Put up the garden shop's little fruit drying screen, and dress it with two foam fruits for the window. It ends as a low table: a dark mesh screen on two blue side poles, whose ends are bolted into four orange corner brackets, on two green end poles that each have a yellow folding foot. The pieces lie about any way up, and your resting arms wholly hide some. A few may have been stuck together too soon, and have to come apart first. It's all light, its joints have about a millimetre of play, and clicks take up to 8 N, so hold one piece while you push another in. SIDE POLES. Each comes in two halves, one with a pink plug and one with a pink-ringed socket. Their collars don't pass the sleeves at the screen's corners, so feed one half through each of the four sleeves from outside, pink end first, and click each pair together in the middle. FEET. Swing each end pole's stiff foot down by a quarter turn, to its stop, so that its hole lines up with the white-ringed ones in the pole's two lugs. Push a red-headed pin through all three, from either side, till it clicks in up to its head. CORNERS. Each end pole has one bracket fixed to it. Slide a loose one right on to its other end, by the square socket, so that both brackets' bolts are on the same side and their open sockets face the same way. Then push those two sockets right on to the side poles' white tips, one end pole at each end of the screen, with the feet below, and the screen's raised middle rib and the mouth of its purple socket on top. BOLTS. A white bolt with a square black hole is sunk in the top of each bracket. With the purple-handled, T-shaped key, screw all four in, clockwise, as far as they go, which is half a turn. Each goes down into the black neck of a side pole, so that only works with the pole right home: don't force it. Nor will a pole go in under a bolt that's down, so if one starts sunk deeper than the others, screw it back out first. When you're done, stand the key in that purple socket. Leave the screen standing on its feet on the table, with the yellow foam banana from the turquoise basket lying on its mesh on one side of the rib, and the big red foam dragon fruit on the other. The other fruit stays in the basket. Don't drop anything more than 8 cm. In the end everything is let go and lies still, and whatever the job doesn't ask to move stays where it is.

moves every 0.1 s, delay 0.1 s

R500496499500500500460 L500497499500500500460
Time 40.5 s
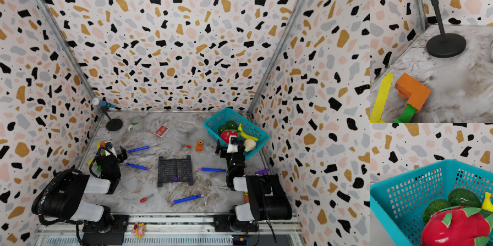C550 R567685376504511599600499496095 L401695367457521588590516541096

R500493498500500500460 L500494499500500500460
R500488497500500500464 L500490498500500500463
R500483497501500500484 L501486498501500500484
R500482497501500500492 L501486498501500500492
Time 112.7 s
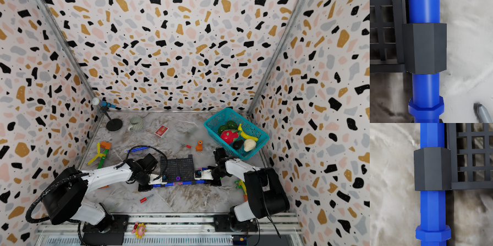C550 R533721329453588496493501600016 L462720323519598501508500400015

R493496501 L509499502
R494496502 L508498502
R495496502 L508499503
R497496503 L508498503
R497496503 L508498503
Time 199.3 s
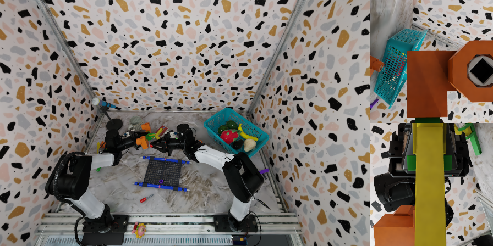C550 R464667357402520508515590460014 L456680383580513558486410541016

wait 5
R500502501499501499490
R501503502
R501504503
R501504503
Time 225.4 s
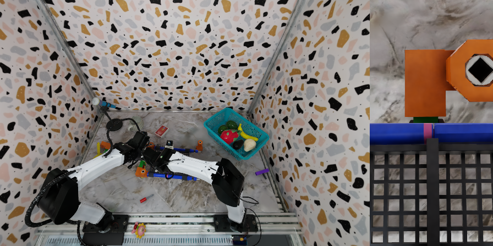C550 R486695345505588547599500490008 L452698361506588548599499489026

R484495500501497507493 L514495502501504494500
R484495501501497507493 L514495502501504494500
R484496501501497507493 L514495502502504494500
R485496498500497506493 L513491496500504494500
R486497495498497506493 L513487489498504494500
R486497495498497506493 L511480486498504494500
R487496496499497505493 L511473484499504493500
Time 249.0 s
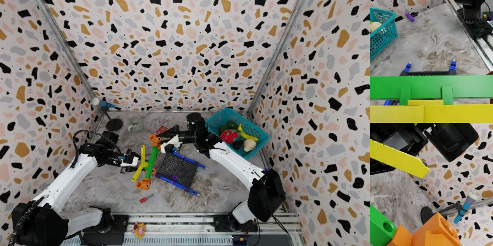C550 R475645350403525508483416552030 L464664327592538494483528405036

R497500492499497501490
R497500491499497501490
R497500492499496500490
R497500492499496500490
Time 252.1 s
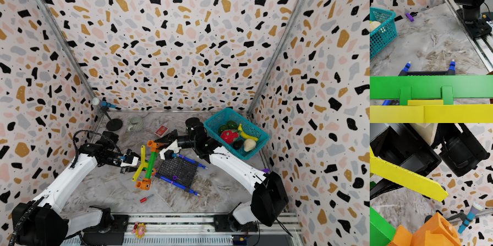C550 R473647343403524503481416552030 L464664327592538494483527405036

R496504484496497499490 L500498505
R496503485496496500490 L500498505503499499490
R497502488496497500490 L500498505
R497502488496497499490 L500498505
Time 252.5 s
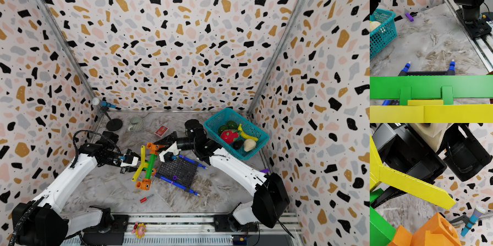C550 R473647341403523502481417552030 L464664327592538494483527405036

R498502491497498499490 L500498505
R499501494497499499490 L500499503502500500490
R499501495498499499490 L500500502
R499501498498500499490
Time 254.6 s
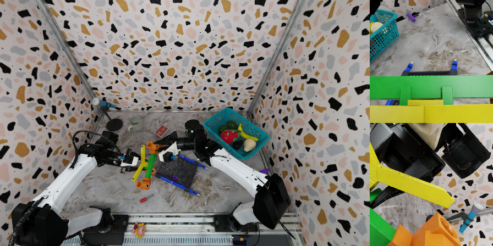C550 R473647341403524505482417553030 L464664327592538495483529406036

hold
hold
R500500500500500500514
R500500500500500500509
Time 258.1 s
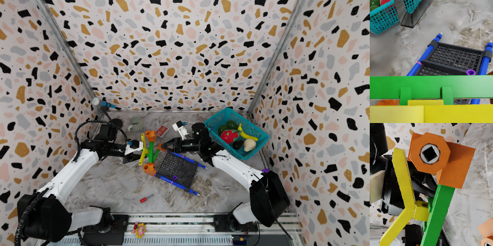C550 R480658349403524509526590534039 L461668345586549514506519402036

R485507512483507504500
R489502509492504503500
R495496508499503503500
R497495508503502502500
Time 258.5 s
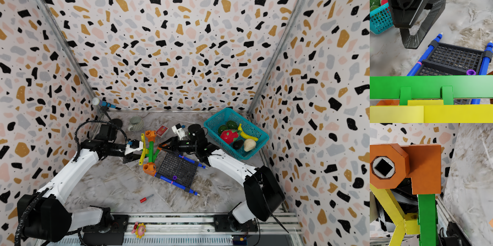C550 R477661350404525510526595516039 L461668345586549514506518402036

R497495508504502502500
R497496507505501501500
R497497506504501501500
R498498504503501501500
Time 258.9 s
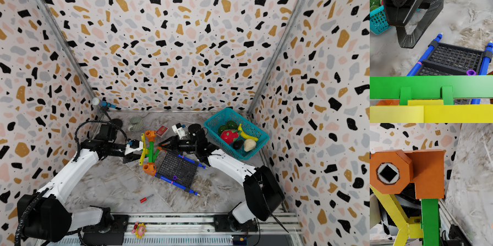C550 R477661351404524511526595517039 L461668345586549514506518402036

R498496503503500501500
R499496501
R499497500
hold
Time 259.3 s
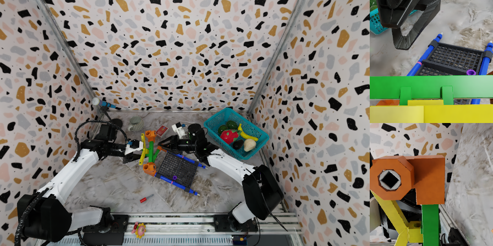C550 R476660352403523512525595518039 L461668345586549514506518402036

hold
hold
hold
hold
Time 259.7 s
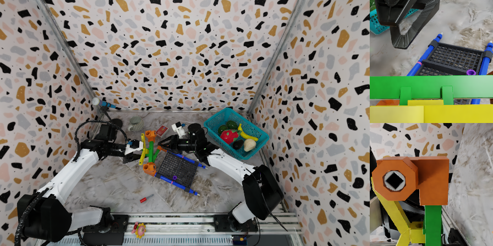C550 R476660352403523512525595520039 L461668345586549514506518402036

hold
R490504500
R483506501
R479508502
R487505504
R490501506
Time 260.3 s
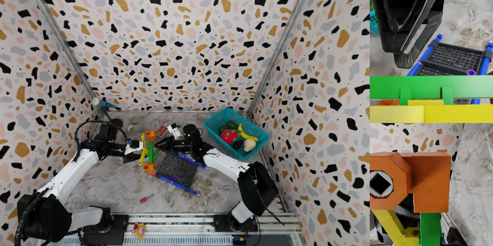C550 R470663351403524510526595520039 L461668345586549514506518402036

R491498507
R489498506
R490501504
R493501504
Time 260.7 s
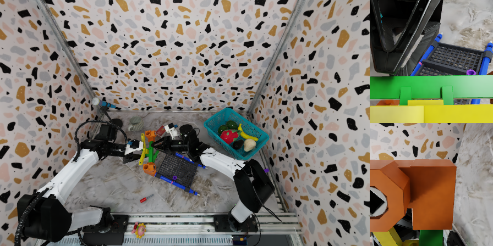C550 R467663352403524510525595521039 L461668345586549514506518402036

R494501504
R493500505
R492500505
R494499504
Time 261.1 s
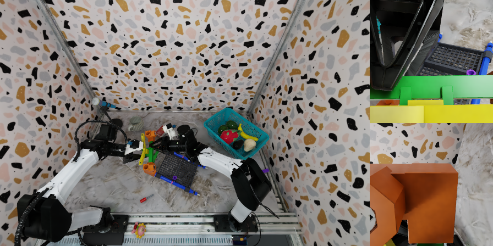C550 R464664353403524510525595521039 L461668345586549515506518402036

R498499503
R500499503
R501498503
R501499503
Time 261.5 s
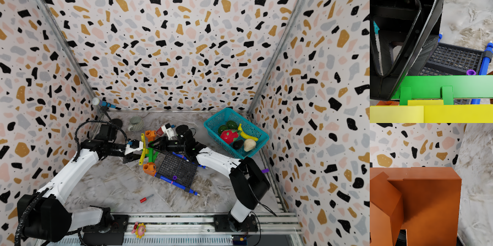C550 R464664353403524511525595521039 L461668345586549515506518402036

R501499503
R501499502
hold
hold
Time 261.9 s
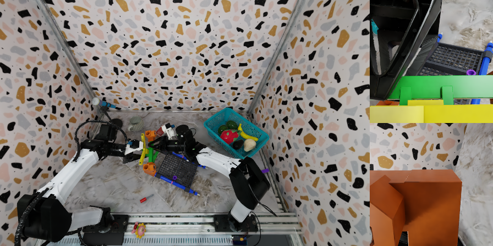C550 R464663353403523512525595519039 L461668345586549515506518402036

R501500501499500500468
R501500500500499500468
R500501500500499500484
R500501499500499500492
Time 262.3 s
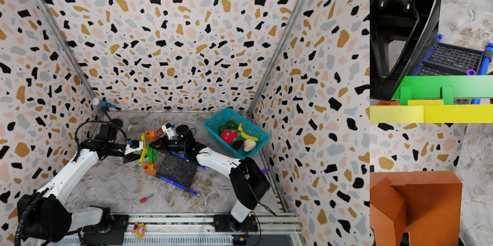C550 R464663353403523512525595519016 L461668345586549515506518402036

R499501499500499500492
R500501499500499500492
hold
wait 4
L500500499500501500516
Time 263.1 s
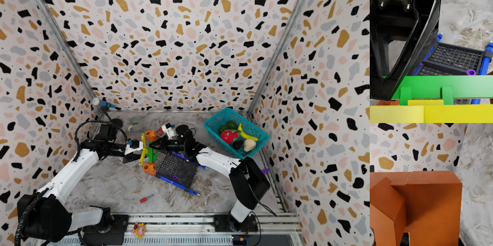C550 R464663353403523511525595519016 L461668345586549515506519402037

L500500499500501500516
L501500499500501500512
R500496499 L500504498
R500493499 L500505497
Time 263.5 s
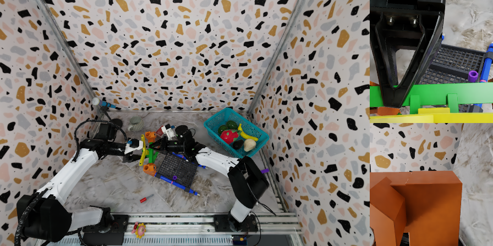C550 R464665353404524510526595518016 L461666345586548515506520402050

R501493500 L500505497
R502490500501502501490 L496503497
R504486500501503500490 L491502497
R505483499500505499490 L488499496
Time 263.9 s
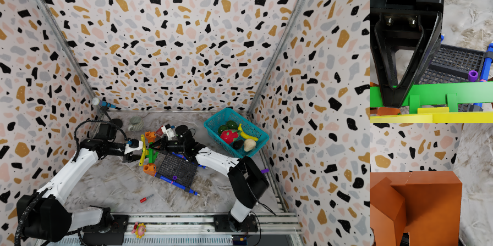C550 R464666353404525510526595518016 L460666345586548515506520402050

R507479499500506498490 L487496496
R509473499500507498490 L487493495
R509471498500507498490 L486493494498501501500
R510471497500508498490 L483492493
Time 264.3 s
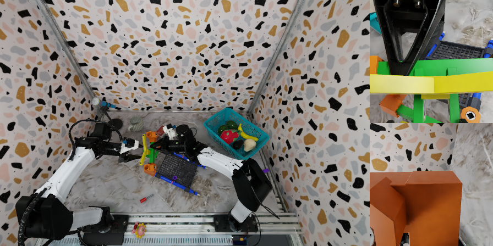C550 R466663352405528514530594515016 L455664345586548516507521402050

R511473496499509497490 L482492492497501501500
R512474496498509497490 L475488496488492503482
R513474496498510496490 L470485499480483506482
R513474496498510496490 L479481499471474510489
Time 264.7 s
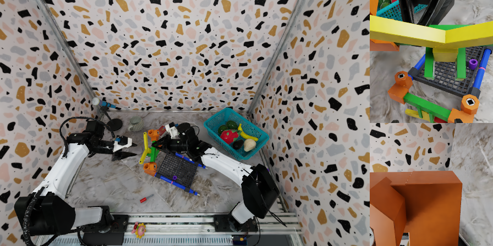C550 R470657351408533519536593511016 L447657347583551522516516403033

R513475496498510496490 L490483495463468513500
R513475495497510496490 L502484489459464513500
R514476496497510496490 L508482486460460512500
R514476495497510496490 L508477483464456510500
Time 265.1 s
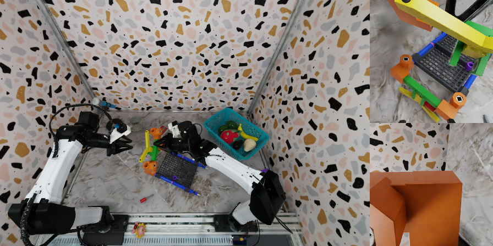C550 R473652349411538525541591506016 L450648345571566525541489410033

R515476495497510496490 L507474483467452508500
R515477495498510497490 L505470481472449504500
R515477495498509497490 L503468480475447500500
R515479495498509497490 L503465476479449495500
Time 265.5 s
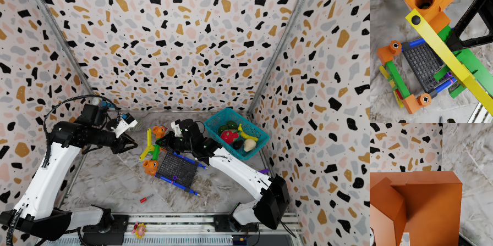C550 R476648348414543529545589502016 L457638339561573531568472432033

R514479496498508497490 L503462474482450491500
R513481495499508498490 L506468473486459490500
R512482496499507498490 L509475474488467490500
R511483495500507499490 L508492488491475493500
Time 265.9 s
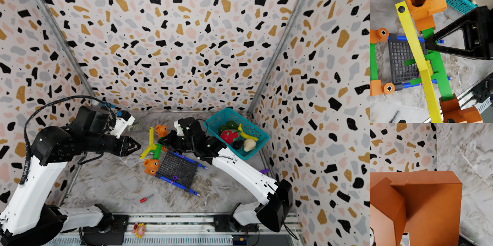C550 R479645346418547532549587497016 L465625326558572538581455462033

R511482496500507499490 L508503501495480495500
R509484497501506500490 L502506510498484498500
R507484499501504501490 L500503512501488499500
R505486500502504502490 L499498513504491499500
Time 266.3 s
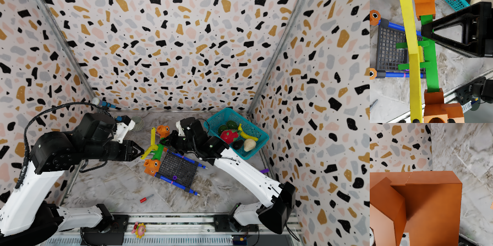C550 R480644345420549533551586495016 L466627324556574538583451473033

R504486500502503502490 L499498512504493499500
R503486501502503502490 L499498510504494500500
R503486501502503502490 L498498509504495500500
R503487500502503502490 L498498508504496500500
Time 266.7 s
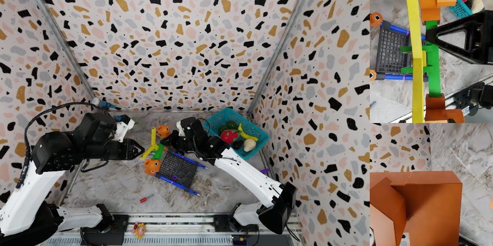C550 R481643346420549535550586495016 L466626326555573542584451476033

R502490500502502502490 L499499506503497501500
R501495500 L499499504
hold
R498501501
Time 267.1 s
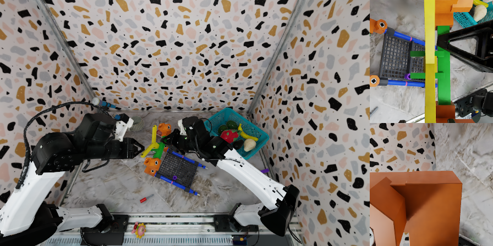C550 R482640345420547537549587495016 L466626327553572544585452477033

R498501501
R498501501
R499501501
R499501501
R499501501
R499501501
R499501501
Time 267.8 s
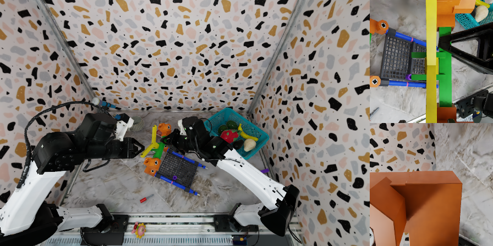C550 R482640345420547537549587495016 L466627327553572544585452477033

R499501501 L500499499
R499501501
R499501501
R499501501
R499501501
hold
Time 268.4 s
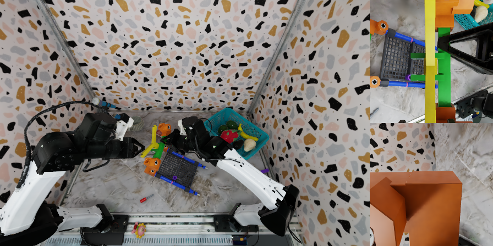C550 R482641345420548537549587495016 L466626327553572544585452477033

hold
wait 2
L506507503500501499500
L510513506
L513517509
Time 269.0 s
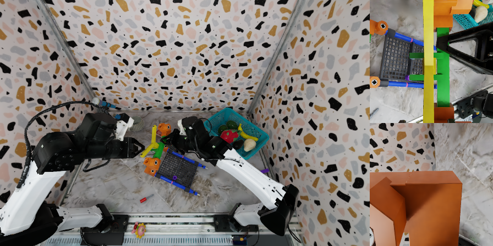C550 R481641346420547537549587495016 L466628328553572544585452477033

L511512508
L511508507501501498500
L511507507502501497500
L511509506
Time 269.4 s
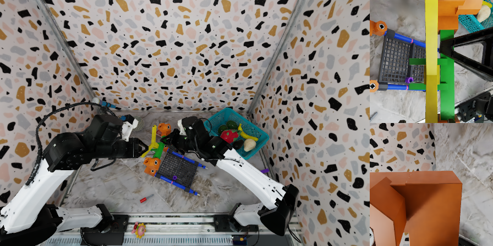C550 R481641346420547537549587495016 L469632330553572544585452477033

L510508505
L508504504
L507505504
L506507504
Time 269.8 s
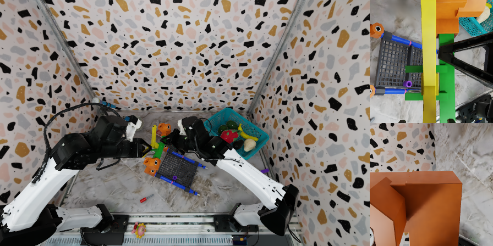C550 R481641346420547537549587495016 L471633332554572544584452476033

L507508504
L505506502
L504503501
L503502500
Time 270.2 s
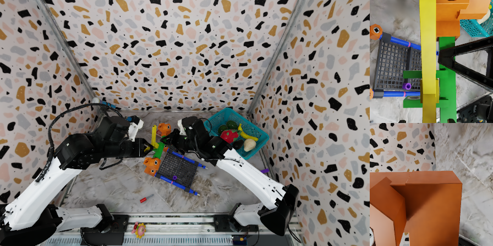C550 R481641345420547537549587495016 L472635333554571545584452476033

L502503500
L502503500
L502503500
L502502500
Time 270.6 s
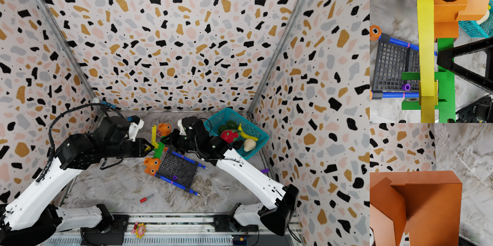C550 R481640345420547537549587495016 L472635333554571545584452476033

L501501499
hold
hold
hold
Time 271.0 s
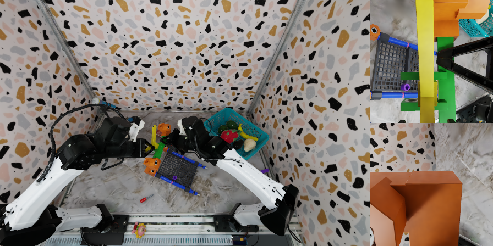C550 R481640345420547537549587495016 L473635333555571545584451476033

L500500500499500500468
L500500500499500501468
L500500500499500501487
L500500500500500501491
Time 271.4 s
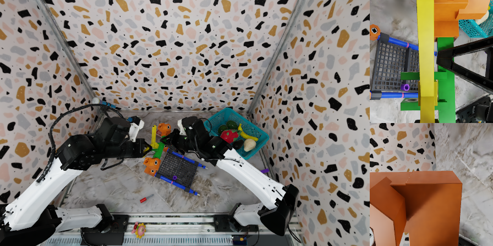C550 R481640345420547536549587495016 L473635333555571545584451476010

L500500500500500501491
L500500500500500501491
hold
hold
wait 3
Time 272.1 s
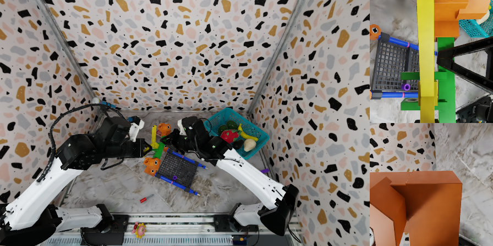C550 R481640345420547536549587495016 L473635333554571545584451476010

R500501500502499506490 L498501500498501493491
R500501500503499511490 L496502500497502486491
R500502499505498517490 L496503500495503479491
R502497499506498520490 L497500500495504475491
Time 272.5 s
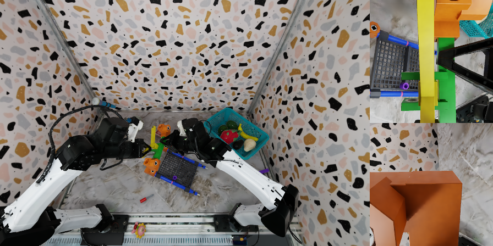C550 R480643345415540536541591495016 L471638333561567541578442478010

R504492499508498521490 L499496500496504473491
R504491499508498521490 L499495499496504472491
R504491499508498522490 L499495499496504472491
R504490499509498522490 L500495499496504472491
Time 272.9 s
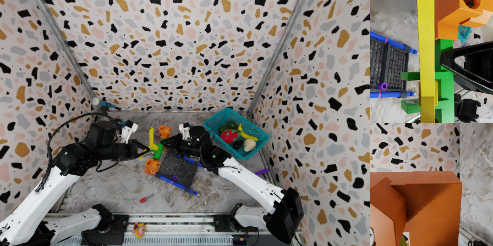C550 R480645345410524535525597499016 L469640334575555538564425481010

R505489499509499523490 L501495499496504472491
R505488498509499523490 L501493499496505472491
R505486498509499524490 L501492499496505471491
R504485499510499524490 L501491499496505471491
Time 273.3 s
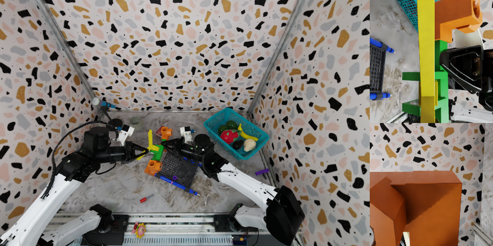C550 R481646345406504535506600503016 L468643334587537534544411486010

R503487499509499524490 L501493499496504471491
R503487499509499524490 L501493499496504472491
R504485498508500519490 L502490498498504478491
R505483498507501514490 L502487498500504485491
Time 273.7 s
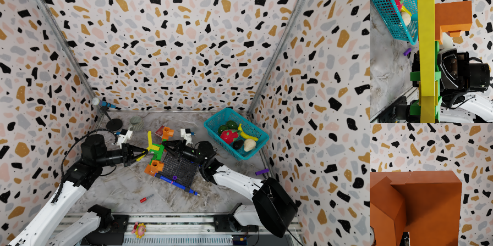C550 R481646346407484532486599508016 L468644335593516533520402490010

R505483497505502509490 L502485497501504491491
R503491497503502506490 L501492497501503495491
R502497497501502504490 L500497497499502496491
R502497497501502504490 L500497497499502496491
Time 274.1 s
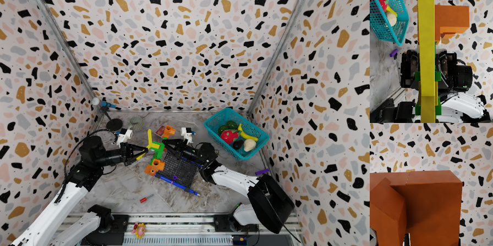C550 R482643346408480533482598511016 L468642335594512532516402489010

R502497498501501503490 L500497497499502497491
R501495498501501503490 L500495497500502497491
R501494498 L500495497
R501496499 L500496497
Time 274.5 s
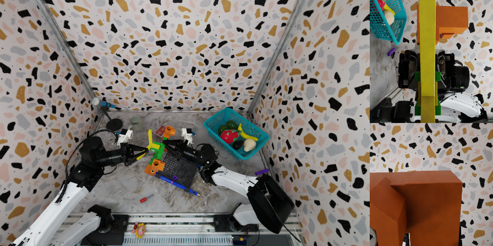C550 R482643346409478534481597512016 L468642335595510531514402489010

R501497499 L500498497
R500498499 L500498497
L500499498
L501500498
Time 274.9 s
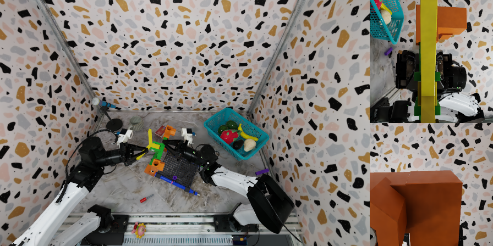C550 R482643346409477534480597513016 L468641335595509531513401489010

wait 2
L500500499500500501516
L500500499500500501516
L499502500500500501513
R500508504498501497490 L498504506501497502500
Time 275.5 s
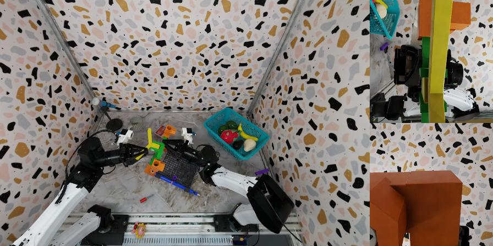C550 R482640344409473532476596514016 L469640332596507527510401489024

R500509505497501496490 L498505508501496503500
R500509505497501496490 L499505507501496503500
R499509504497501496490 L494505506501496502500
R499508503498501497490 L488503504501496502500
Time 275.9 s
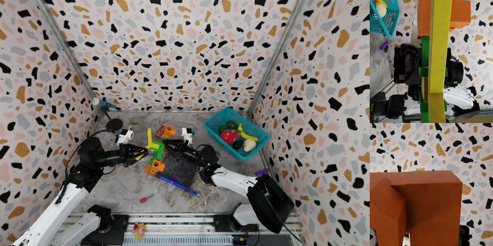C550 R482641345409474532477596513016 L469641333596508527512401489024

R499506502498501497490 L485501502501497501500
R500503502 L484500497
L484498492
R501498500 L484498490
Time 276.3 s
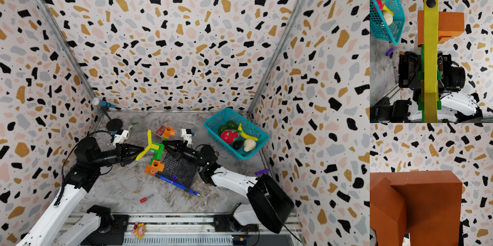C550 R481644345408478533481598510016 L463641334594509532513401490024

R501496500 L483499490
R501494500 L482498489500503501500
R501495499 L479509498500497505512
R501495499 L476518507501492509512
